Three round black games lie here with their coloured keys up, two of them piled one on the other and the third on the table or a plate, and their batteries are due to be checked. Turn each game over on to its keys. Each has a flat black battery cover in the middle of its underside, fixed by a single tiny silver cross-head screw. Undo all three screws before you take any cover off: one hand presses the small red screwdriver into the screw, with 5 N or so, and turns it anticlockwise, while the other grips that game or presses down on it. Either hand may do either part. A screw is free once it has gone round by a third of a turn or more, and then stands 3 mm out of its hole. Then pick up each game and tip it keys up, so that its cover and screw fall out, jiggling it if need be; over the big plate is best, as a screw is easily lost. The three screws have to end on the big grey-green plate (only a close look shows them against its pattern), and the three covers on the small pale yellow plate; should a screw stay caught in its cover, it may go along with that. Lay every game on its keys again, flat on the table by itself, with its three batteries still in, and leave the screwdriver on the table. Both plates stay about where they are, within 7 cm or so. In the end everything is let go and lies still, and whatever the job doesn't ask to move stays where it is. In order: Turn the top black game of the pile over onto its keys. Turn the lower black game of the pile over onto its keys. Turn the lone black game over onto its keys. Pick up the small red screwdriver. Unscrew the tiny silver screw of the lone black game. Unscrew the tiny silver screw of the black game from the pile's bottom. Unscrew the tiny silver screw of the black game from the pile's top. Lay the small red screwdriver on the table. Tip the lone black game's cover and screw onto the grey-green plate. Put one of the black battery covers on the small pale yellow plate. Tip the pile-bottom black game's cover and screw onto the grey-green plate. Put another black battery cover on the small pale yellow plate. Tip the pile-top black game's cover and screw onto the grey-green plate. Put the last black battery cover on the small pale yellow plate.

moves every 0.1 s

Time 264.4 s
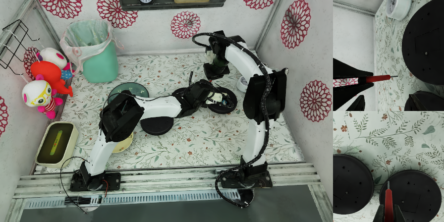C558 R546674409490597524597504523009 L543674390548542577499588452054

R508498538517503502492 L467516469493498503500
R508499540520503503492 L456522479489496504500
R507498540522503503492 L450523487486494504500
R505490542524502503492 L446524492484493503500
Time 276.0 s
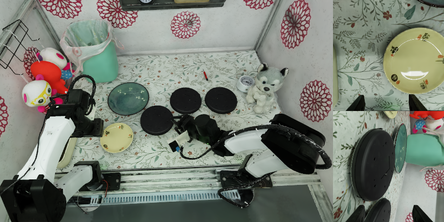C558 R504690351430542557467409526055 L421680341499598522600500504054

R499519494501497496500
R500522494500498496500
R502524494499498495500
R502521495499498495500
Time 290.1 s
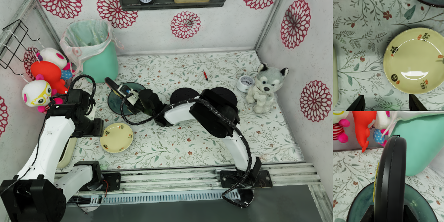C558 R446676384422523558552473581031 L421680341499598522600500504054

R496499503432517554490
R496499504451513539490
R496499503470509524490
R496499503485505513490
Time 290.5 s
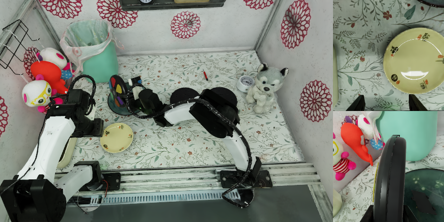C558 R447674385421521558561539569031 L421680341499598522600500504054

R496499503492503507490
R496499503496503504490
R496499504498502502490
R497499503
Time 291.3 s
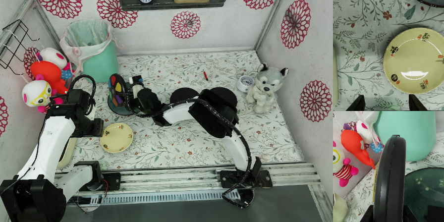C558 R446673387422520559560546565031 L421680341499598522600500504054

R500503500
R500502500
hold
hold
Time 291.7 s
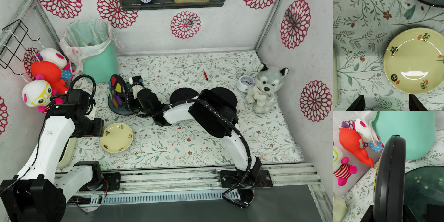C558 R446674387422521559561546565031 L421680341499598522600500504054

hold
hold
R500499500519496485490
R500499500537492471490
R500499500552488459490
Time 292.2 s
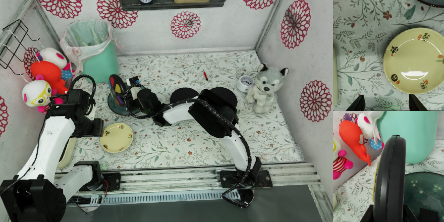C558 R446675386422522559563524574031 L421680341499598522600500504054

R500499500559486453490
R500499500563485450490
R500499500565485449490
R500499500566485448490
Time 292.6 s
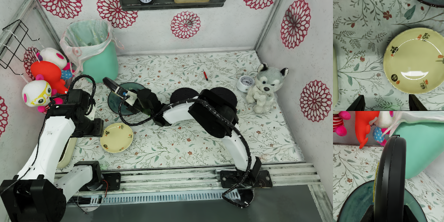C558 R445677384423524560543451575031 L421680341499598522600500504054

R500499500566485448490
R508499494549488461490
R516499489531492474490
R529499481518495483490
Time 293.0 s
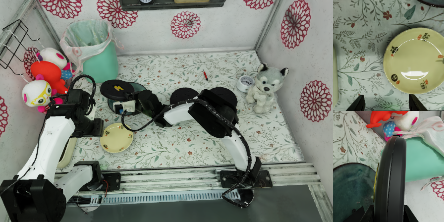C558 R447682384425526561509413549031 L421680341499598522600500504054

R538492476512496489490
R537477476510496495490
R536467477510496499490
R536467477509496501490
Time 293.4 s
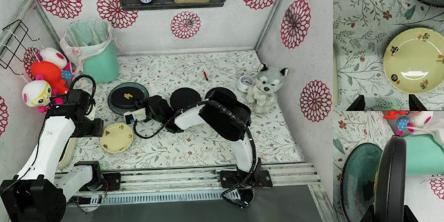C558 R461686375427534560493410542031 L421680341499598522600500504054

R539474476508496500490
R527480483506496501490
R527483482506496500490
R531485481506496499490
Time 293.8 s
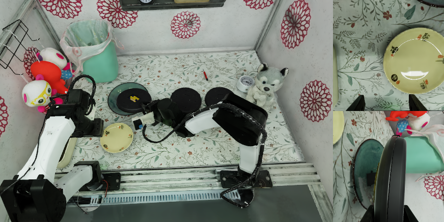C558 R470683369427534559487408537031 L421680341499598522600500504054

R540486476506496498490
R530485484505497500490
R530487485505497499490
R533493483505497498490
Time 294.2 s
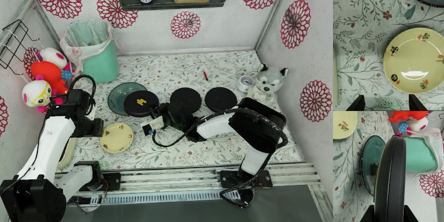C558 R479681363426534558483407532031 L421680341499598522600500504054

R542499476504497495490
R531497483503497497490
R529503484504497496490
R530514483504496494490
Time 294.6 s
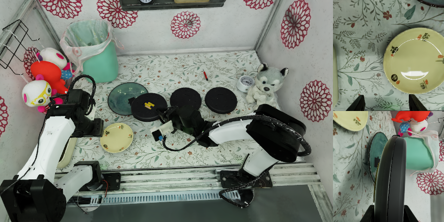C558 R487680358426534558479406528031 L421680341499598522600500504054

R537524479504496492490
R527530485504496493490
R514528493505496496490
R505525498505496499490
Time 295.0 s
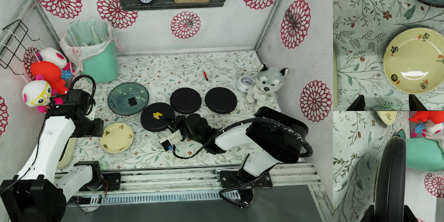C558 R496693353429542556466409525031 L421680341499598522600500504054

R503523499504497501490
R504516499503498503490
R503507499503498504490
R503502499503499505490
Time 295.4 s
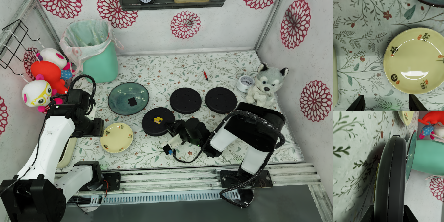C558 R496701353429544556463410523031 L421680341499598522600500504054

R503501499502499505490
R505505498501499504490
R506507498500499503490
R506505497
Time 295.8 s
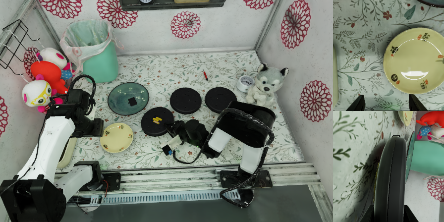C558 R496702354428541556465409521031 L421680341499598522600500504054

R507505497
R507508496
R508508496
R508507496
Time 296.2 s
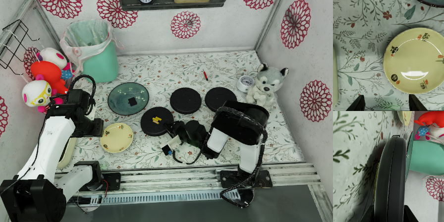C558 R495703354427539556466408520031 L421680341499598522600500504054

R509506495
R509506495
R509506495
R509506495
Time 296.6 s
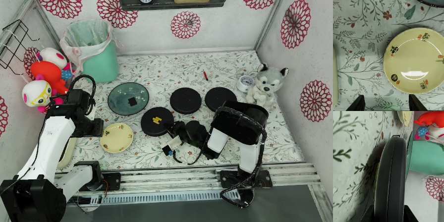C558 R496703354427538556467408519031 L421680341499598522600500504054

R508506496
R505505497
R503505498
R502505498
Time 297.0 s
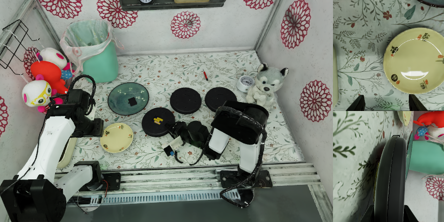C558 R497703353426538556467408520031 L421680341499598522600500504054

R502505498
R502505498
R502505499
R502505499
R501505499
R501505499
R501505499
R501505499
R501505499
R501504499
R501504499
R501504499
R501504499
R501504499
R501504499
R501504499
R501505499499500498525 L505500509499500499500
R501506499499500499525 L510500518498500498500
R501505499500500499522 L516499531497498498500
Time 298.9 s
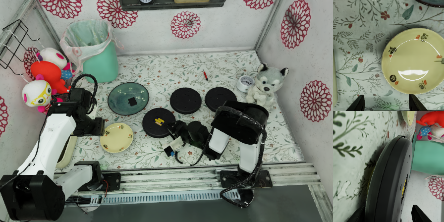C558 R497705353427540555466408521054 L423681343499598519600500502054

L520497541498496497500
L520496544499495497500
R504501498 L520495544500492497500
R507500495500501500500 L521494544500491497500
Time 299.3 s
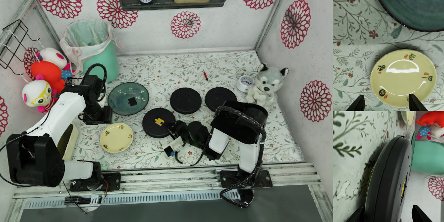C558 R498704353427539555467408521054 L429681356501599513600499505054

R510500493 L522496544498490497500
R509500494 L515498531499492498500
R511499494 L515499530498491498500
R512497493499500498500 L517499530497490498500
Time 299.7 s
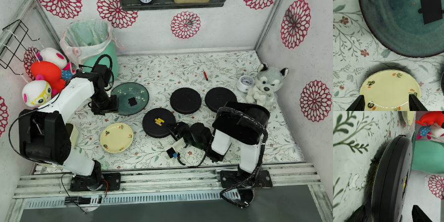C558 R500704351427540555467408521055 L434681366501599511599498511054

R514495491 L522500538495489499500
R511495493 L516502526495491499500
R506490495 L515507523494490499500
R503485497 L515510522493489500500
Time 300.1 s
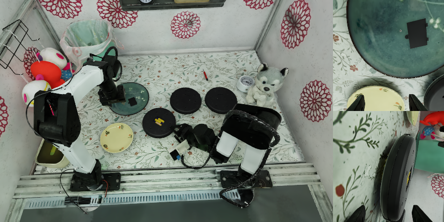C558 R504704348428544554463410524055 L440682379501600508598497520054

R503481497501500501500 L519512530493488500500
R500480499 L515512521494490500500
R500479500 L513514518494489500500
R502480500502500501500 L514517519493488501500
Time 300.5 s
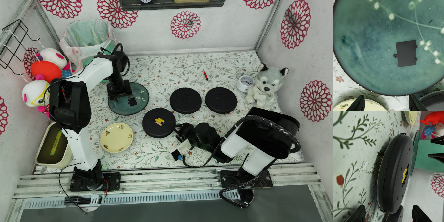C558 R506701347429546554462411525055 L445686389501600504596498529054

R501477500 L516519523493488501500
R504471503502501502500 L514521520493489501500
R508469506 L510518513493490501500
R515467517502504501500 L506510505494492501500
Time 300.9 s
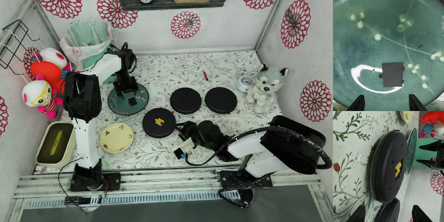C558 R509695347431546555462411526055 L450692397500600500592500538054

R520466525502505502500 L504505499495495501500
R521471527502504501500 L502504493496497501500
R523478527502504500500 L501503493496498501500
R523482527503503501500 L500504494496499500500
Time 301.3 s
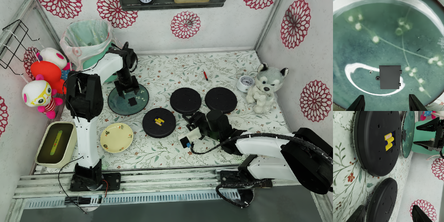C558 R518691355437549561464413533055 L450692398500600499591501541054

R524482529504504501500 L500504494496499500500
R514480522506501503500 L501503495497499500500
R512481524508500503500 L501503497
R514484527509501504500 L501501499
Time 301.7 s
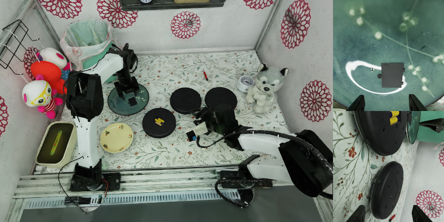C558 R527693361442552563465415539055 L450693396499600497591502541054

R519486533509503504500
R512481529511501504500
R506480525513499505500
R501481523514498505500
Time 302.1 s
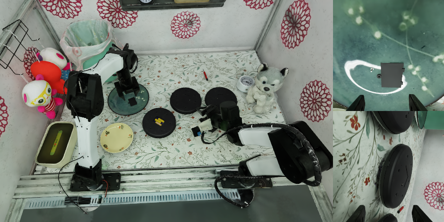C558 R534697367446554565468416543055 L450693396500600496591502542054

R501483522514498504500
R501483519514498504500
R498483516514498503500
R497484512513497503500
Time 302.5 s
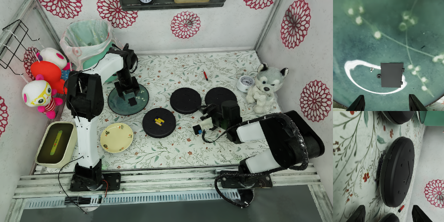C558 R535699370446552566469415542055 L450693396500600496591502542054

R496487509512497503500
R496487509511498503500
R496484509511498502500
R496484510511498502500
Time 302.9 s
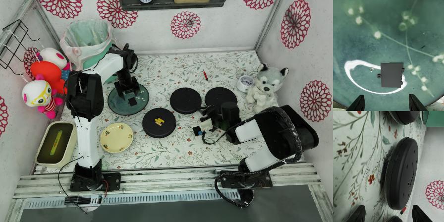C558 R535701370445551566469414541055 L450693396500600496591502542054

R496485509511498502500
R497486508511498502500
R497485507510499502500
R496481508511499502500
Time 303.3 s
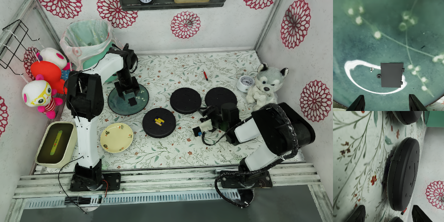C558 R535703370445551566469414540055 L450693396500600496591502542054

R496480509510499502500
R497482509510499502500
R498483508509499502500
R497484507508499502500
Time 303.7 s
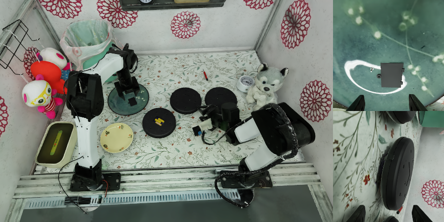C558 R535701371444548568470412538055 L450693396500600496591502542054

R498488505506499501500
R498491503504499501500
R499494502503499501500
R499496502
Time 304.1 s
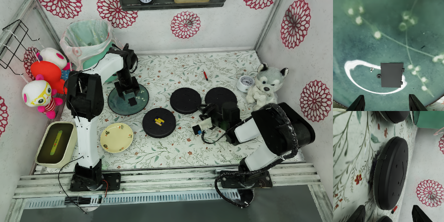C558 R534699372443544569470410533055 L450693396500600496591502542054

R500498501
hold
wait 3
R500503501 L502508498
R499504502 L504516495500501499500
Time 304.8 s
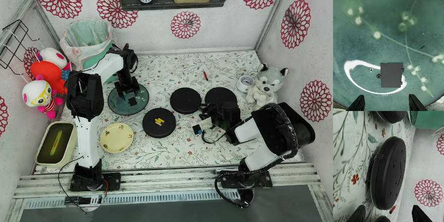C558 R534698373443543570470410532055 L451693396500600497591502541054

R498507504 L505522494
R497509506501500501500 L505523494500501499500
R495509508 L504518498
R494507510504500502500 L503517500
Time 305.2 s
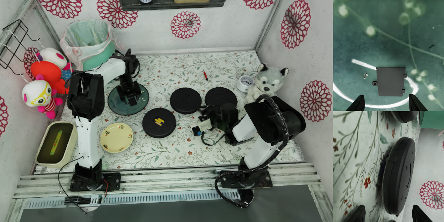C558 R534704373443546568470411534055 L452699395500600496592502540054

R492501513505500503500 L501516500
R491499515506501503500 L501517500
R490499515504501502500 L501514499
R489500514502501502500 L500511498
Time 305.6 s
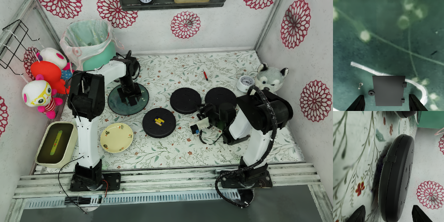C558 R532704377442541570471409529055 L452702395500600498592501540054

R489500513 L500508497
R491500510 L500506496
R493501508 L500506495
R493503507 L500506495
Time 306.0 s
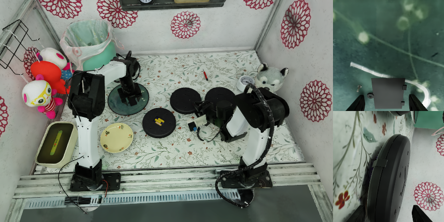C558 R530703381441539571472408527055 L452703395501600498592500540054

R493505507499502501500 L500505496
R492505507 L500504497
R493504506 L500503497
R495501505 L500503497
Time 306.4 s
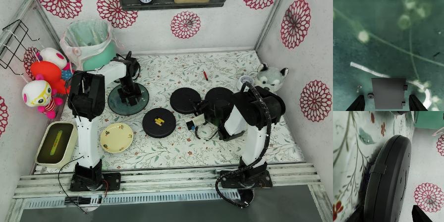C558 R528704383442539571472408527055 L452703395501600498592500540054

R497502503 L500503497
R497503502 L500503497
R498503501 L500503497
R497502501 L500503497
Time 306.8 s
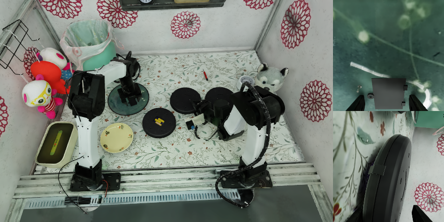C558 R528704383442539571472408528055 L452703395501600498592500540054

R498502501 L500503497
R499502501 L500503497
L500503497
L500503497
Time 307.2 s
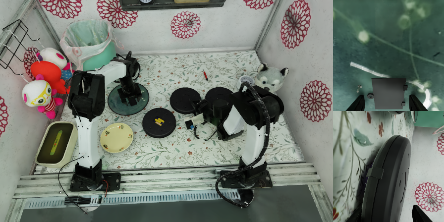C558 R527704383442539572473408528055 L452703395501600498592500540054

L500503497
L500503497
L500503497
L500503497
L500503497
L500503497
L500503497
L500503497
L500503497
L500503497
R500499500499500500460 L500503497499500500478
R499497500499500500460 L500503497499500500478
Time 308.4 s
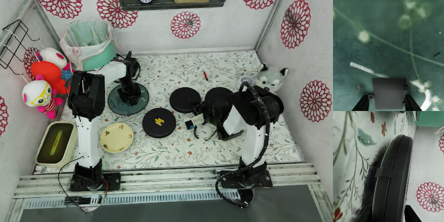C558 R528705383443540571473408530035 L452703395501600498592500540042

R498493502501500500464 L500503497499500500488
R498491502500500500468 L500503497499500500492
R498490502500500500468 L500503497499500500492
R498489502501500501468 L500503497499500500492
